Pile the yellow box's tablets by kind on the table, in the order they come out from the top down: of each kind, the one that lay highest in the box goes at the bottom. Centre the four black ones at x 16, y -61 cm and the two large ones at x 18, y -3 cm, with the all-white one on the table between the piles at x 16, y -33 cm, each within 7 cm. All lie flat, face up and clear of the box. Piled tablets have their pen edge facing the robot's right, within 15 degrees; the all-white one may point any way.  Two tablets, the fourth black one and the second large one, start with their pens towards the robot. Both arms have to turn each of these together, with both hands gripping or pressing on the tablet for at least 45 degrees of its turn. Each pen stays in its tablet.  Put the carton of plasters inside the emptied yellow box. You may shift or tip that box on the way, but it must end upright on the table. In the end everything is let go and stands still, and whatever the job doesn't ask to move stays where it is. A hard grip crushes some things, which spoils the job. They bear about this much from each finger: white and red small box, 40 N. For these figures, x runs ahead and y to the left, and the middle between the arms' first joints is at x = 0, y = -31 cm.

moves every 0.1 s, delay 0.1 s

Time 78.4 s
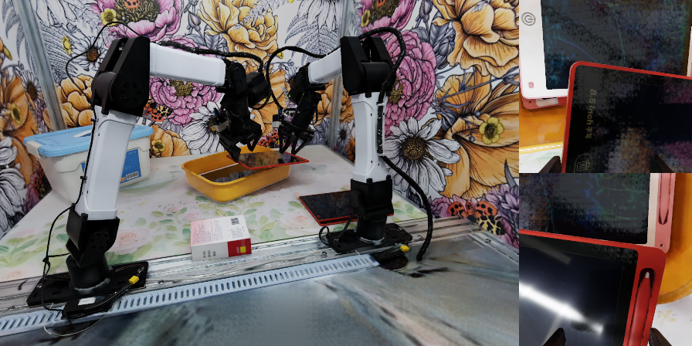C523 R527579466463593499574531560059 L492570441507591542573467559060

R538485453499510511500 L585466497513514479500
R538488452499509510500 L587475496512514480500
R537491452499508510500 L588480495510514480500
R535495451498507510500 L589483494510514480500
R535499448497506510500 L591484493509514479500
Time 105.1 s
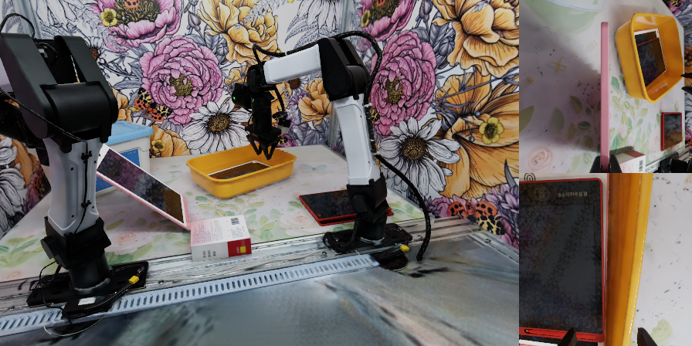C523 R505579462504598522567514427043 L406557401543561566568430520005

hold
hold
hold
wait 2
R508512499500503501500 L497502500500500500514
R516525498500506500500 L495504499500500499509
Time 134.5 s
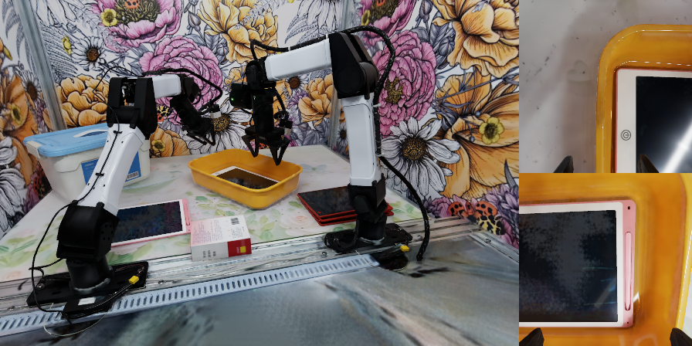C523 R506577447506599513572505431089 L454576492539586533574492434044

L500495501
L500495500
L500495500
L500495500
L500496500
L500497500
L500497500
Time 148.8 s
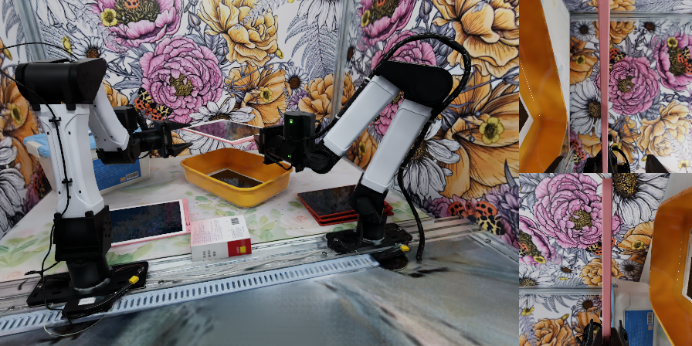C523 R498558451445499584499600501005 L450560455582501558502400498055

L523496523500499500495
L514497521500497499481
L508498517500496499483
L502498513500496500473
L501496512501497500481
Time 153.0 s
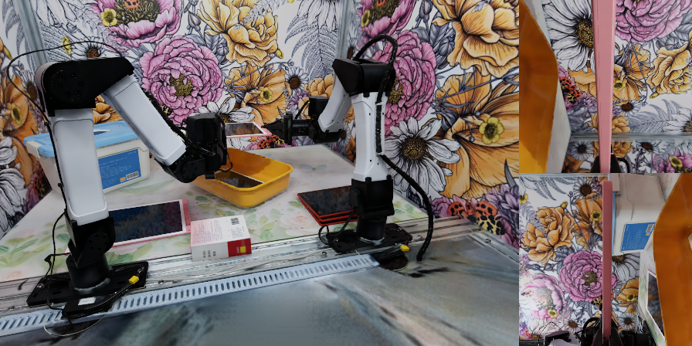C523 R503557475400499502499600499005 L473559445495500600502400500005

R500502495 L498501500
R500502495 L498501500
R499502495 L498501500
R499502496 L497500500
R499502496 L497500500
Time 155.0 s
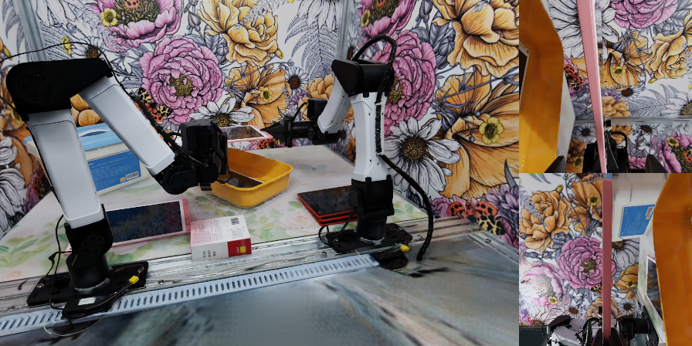C523 R502559471400499494499600497005 L476558429500499600504400499054

R502495507501504501496 L488451492497494509500
R502495505502503501496 L492439501495497519500
R496497492502501498496 L494434512490501536500
R489498481502500495496 L492442520486505552500
R479499462503498491496 L488466538481509563500
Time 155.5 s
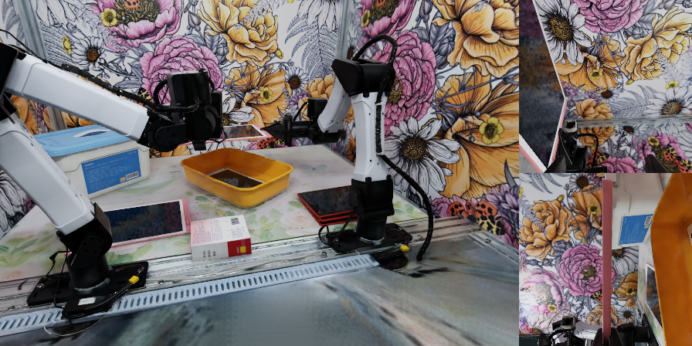C523 R502558473400500499500600498005 L473531428499498600512401498054

R470502447503497488496 L487487550478513568500
R466511437502496485496 L487512559475518567500
R466518438500497483496 L491528563473522565500
R466522442499499482496 L493536563472526559500
R465521445499500482496 L493534562473528554500
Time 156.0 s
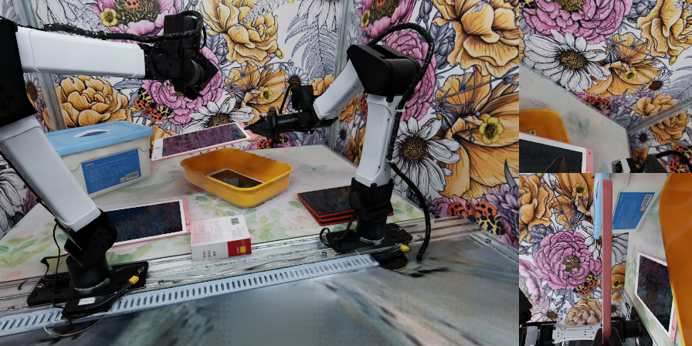C523 R489554453401514495513599507005 L462520451503521598574434512054

R461518448500501483496 L492530560475530548500
R458514452501501484496 L491529558476532543500
R453509458503502485496 L490539552476533538500
R448500464504503487496 L489550547476534535500
R443495469505504489496 L491565535476534530500
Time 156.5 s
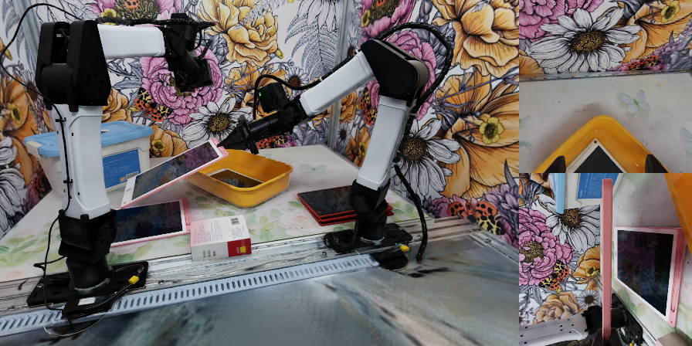C523 R470560430407535492535593510005 L455528479514552584598482495054

R440498471503505489496 L492574527476535526500
R442510471502505489496 L494580515477535521500
R444517471501505489496 L495580510479535516500
R460525481500505492496 L496579506483535510500
R475528491500505495496 L496577507485534505500
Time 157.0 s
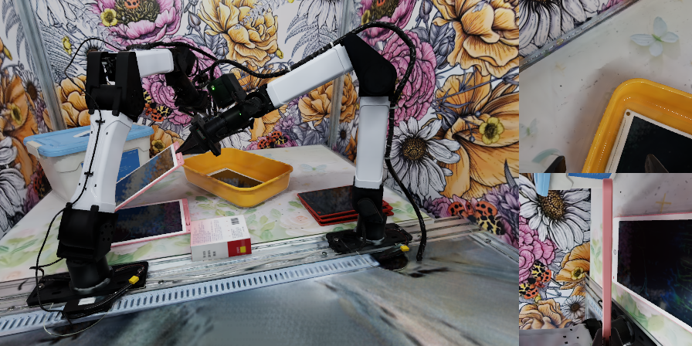C523 R447561415413549494548586516005 L450555493526577558590501457054

R489522499499504499496 L497565506489529502500
R492515504499503502496 L499551505493524499500
R495512502 L501529499496516499500
R496511500 L503511498498510499500
R497510499 L502501499500505500500
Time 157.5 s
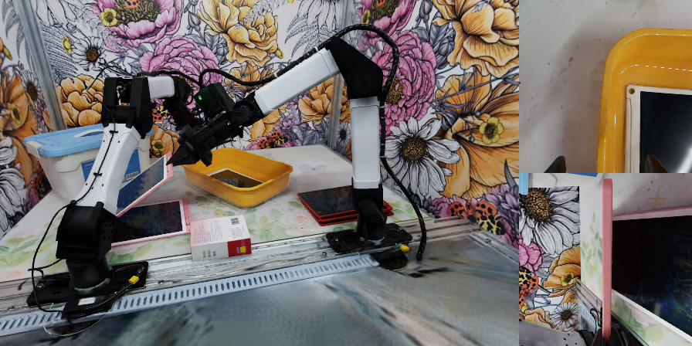C523 R443566413415552497551585515005 L448576496540584537574495433054

R497509499
R497509498 L499506499
R497508498 L498507499
R499507498 L498507499
R500505498 L498506500
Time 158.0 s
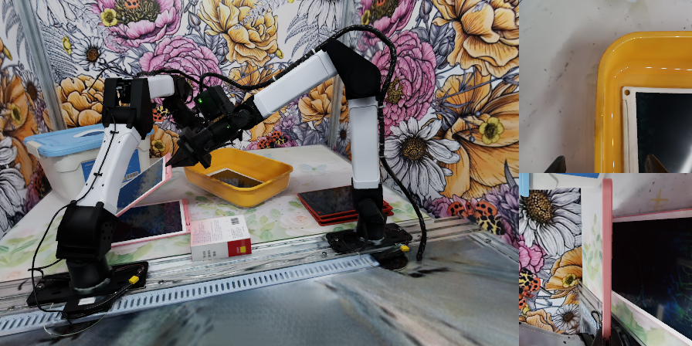C523 R442567414414550497549586514005 L449575496541583537571496430054

R501504498 L499504501
R501504498 L499502501
R502504499
R502503499
R502503499
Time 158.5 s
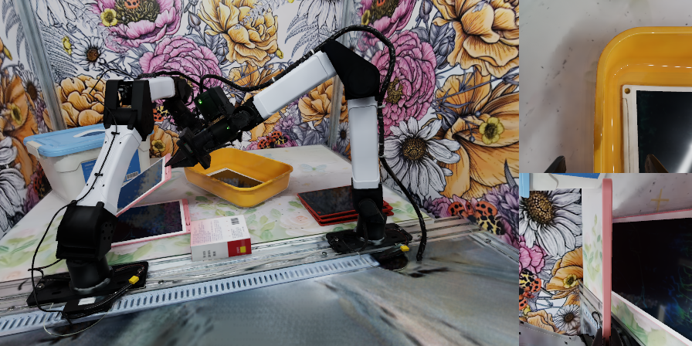C523 R442568414413550497549586514005 L449577496541584536571495430054

R502503499
R502503499
R502503499
R501503499
R502503499
R501503499
R501503499
R501503499
R501503499
R501503499
R501503499
R501503499
R501503499 L499512503501500499488
R501503499 L499524505503501497487
R501503499 L499534505503501497490
R501503499 L501527508506501497500
R503505500500500498514 L504501513510501497479
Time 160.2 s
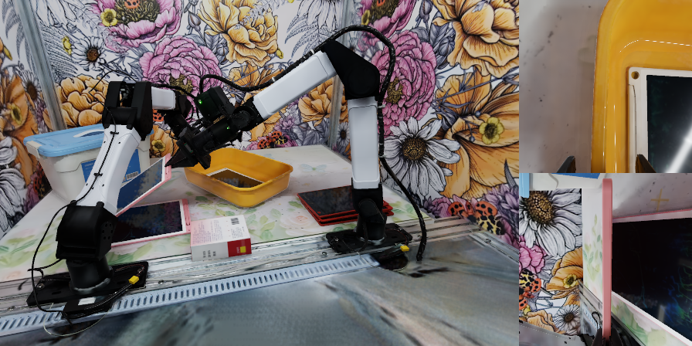C523 R442568414413550497549586514005 L447592494541586530572490431041

R505508501500500498509 L506486514511502497480
R508514502500500499518 L506479512510502497476
R508512505502500503510 L506481507508502497486
R509516509504501504518 L505483505506502498487
R507517511506501504512 L504484505507502499492
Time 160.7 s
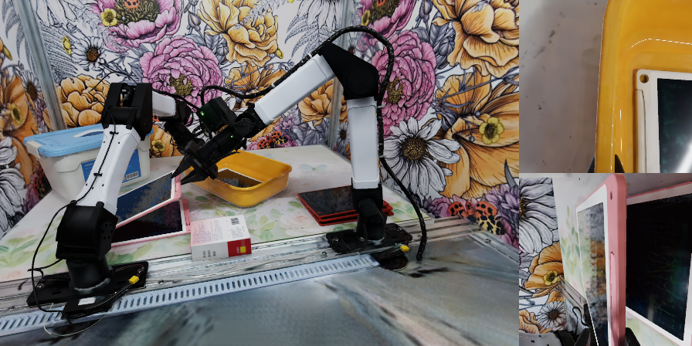C523 R448579412419559494558581511027 L448595496542584533572491431008

R500511511508500504513 L497482504507495499493
R495506511509500504507 L490481503507488500493
R494506510509500502510 L480481502507479500493
R496509511509501500506 L472481504507471501493
R496515510509501496515 L466481505508464502493
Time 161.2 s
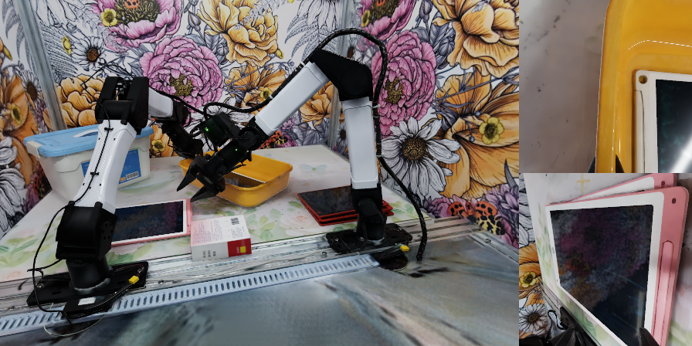C523 R451589413423563494562577513047 L446595492541584536578489439007

R496520510510501492512 L460480508509460504493
R494516509510501492511 L459481507509459504493
R490508509510501494505 L459481506509459505493
R494497509509501499500 L461481504509460506493
R499491510508501502500 L463481502508460506493
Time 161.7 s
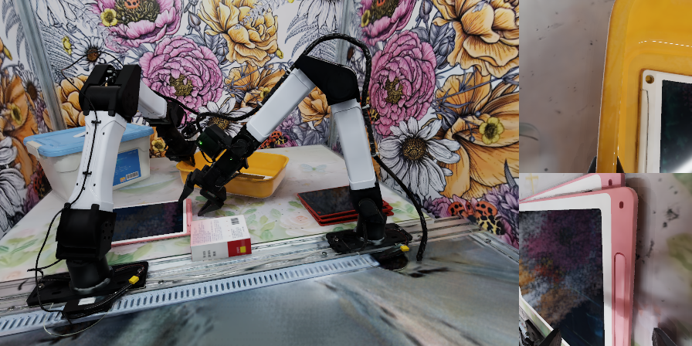C523 R452599414432573496572567516064 L438595486524585547595488473007

R504490512507502503500 L469481503508465507493
R509490513507502503500 L473481502508469507493
R510484511506502503500 L478482504507477508493
R509478512506502502500 L481482505507484508493
R505456511506502503500 L483482506507489508515
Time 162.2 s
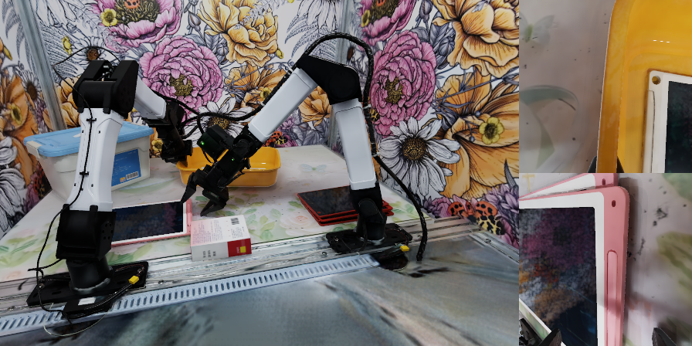C523 R455600414433574497573566518064 L433594484508585552599488503007

R500435509506501504500 L485481506507491508515
R500427517507502504500 L487476506507493507531
R501429525508503503500 L494471505506496504519
R519450542508506495500 L497468504506497503510
R535467555507508488500 L499465504505498502500
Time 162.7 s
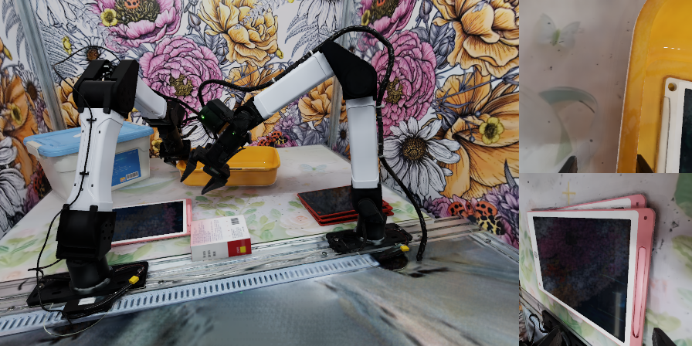C523 R456583418434575499574565518064 L430594484500584554599494509039

R544479565508510483500 L501459505505498502500
R547484568509510482500 L502455505504499501500
R546490567510508480500 L506455503502499501500
R547499566509507478500 L508457501500499501500
R548502566508507477500 L513462499497498502508
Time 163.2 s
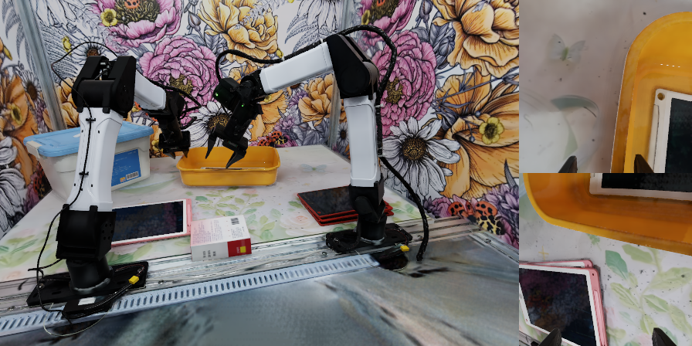C523 R471576444450586510586550509064 L429585486499584554599495511039

R549500566508507477500 L518469497494498502508
R549496566509507477500 L522482495490498502510
R549495566509507477500 L522499493486498502506
R550495566509507477496 L520514490482498503508
R551496566508507476500 L520518488480498503505
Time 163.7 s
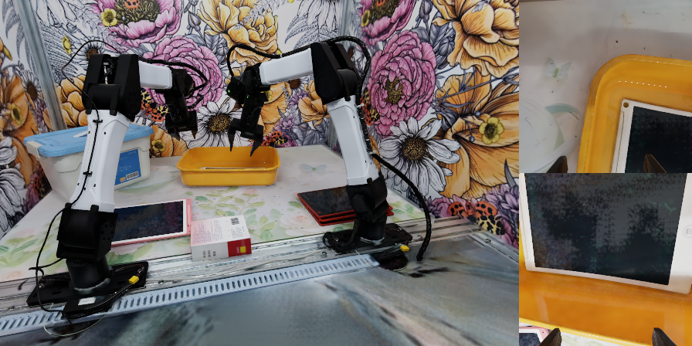C523 R487578470475595519597526499063 L437570489499585552599494511053

R546496556508506478500 L517515488483498503506
R539496545507505481500 L514511487486498503500
R528495524505502486500 L507510485489498503500
R517493513505500490500 L503509487492498503500
R509492506505499493500 L500509490494498503500
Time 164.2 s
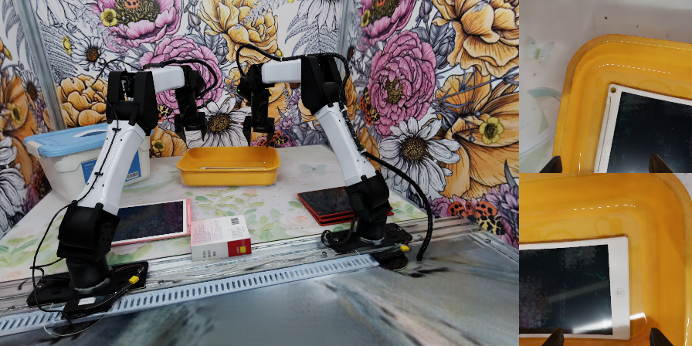C523 R501579488495597523599507491061 L442572488498592540599496513059

R505492507505500495500 L501508494496499503500
R503492508505500497500 L501506497497499503500
R502493508506500497500 L502506499498500503500
R502495506505500498500 L502505499
R501496505504500499500 L502504498
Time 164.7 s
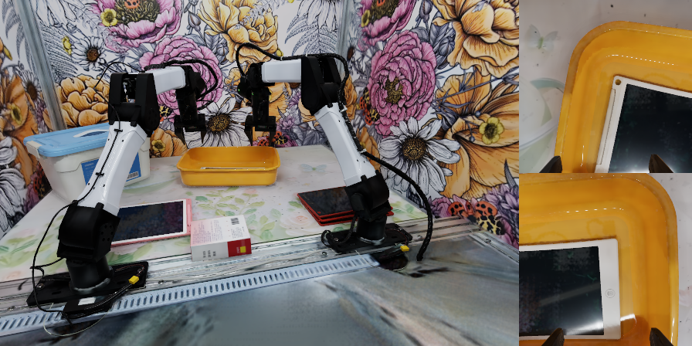C523 R503578489499597524600503492061 L442573487496593536599498514059

R499496503 L501502499
R499497502
R499497501
R499498500
R500498499
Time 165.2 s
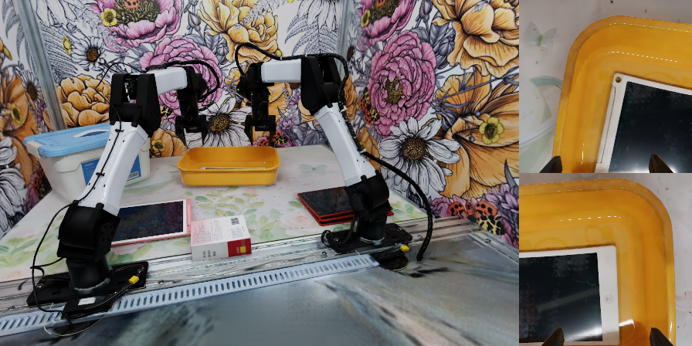C523 R503577490500596527600502492061 L443574486495593536599500514059

R500498498
R500498498
R500497499
R500497499
R500497499
R500497499
R500496499
R500496500
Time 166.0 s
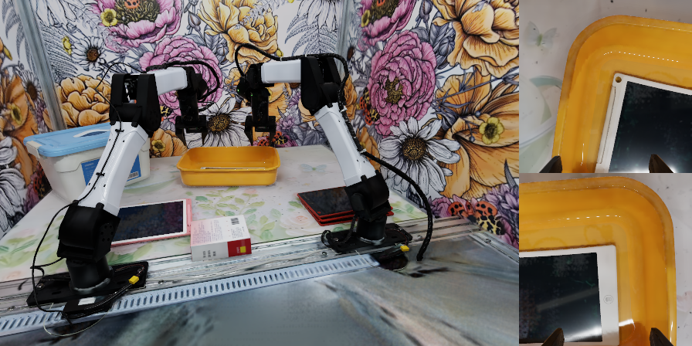C523 R503578490500596527600502492061 L443574486495593536599500514059

R500497500
hold
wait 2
R498518494499498501500 L504518499500501499500
R498535488499497503500 L508536497500502498500
R496549483500496504500 L511546495501502497500
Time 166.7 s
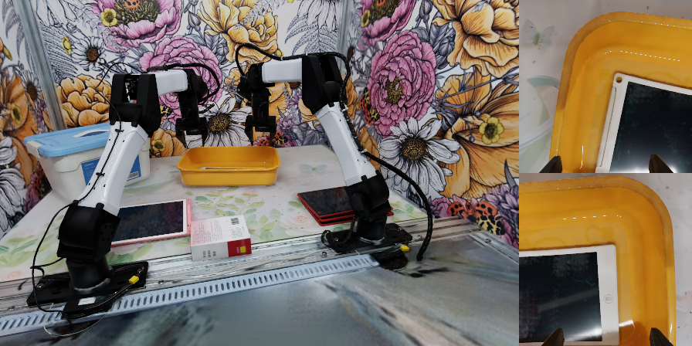C523 R504580489500596526600502492061 L442580485495594532599501514059

R490552487502496506500 L516532501508503495500
R485545499505496507500 L517511512514503494500
R483540508506498507500 L512501518515501494500
R485529513506499507500 L509496520514501495500
R489526511504499505500 L508502514510501496500
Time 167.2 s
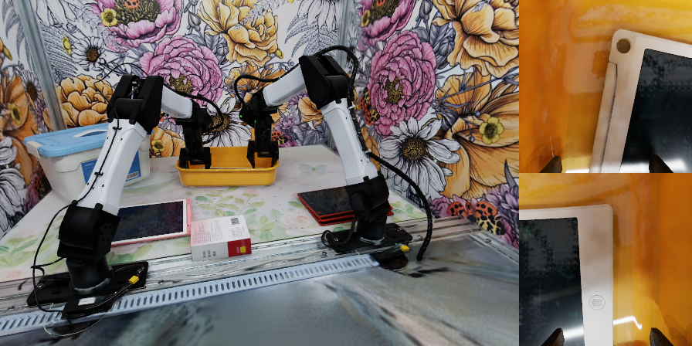C523 R504599481497597524600504496061 L445601482497595530599500512059

R493524508502500503500 L506505507506501497500
R496524505 L504508502503501498500
R497525503 L504511499
R497527501498500500500 L504514495499501498500
R498526500 L503514493497501498500
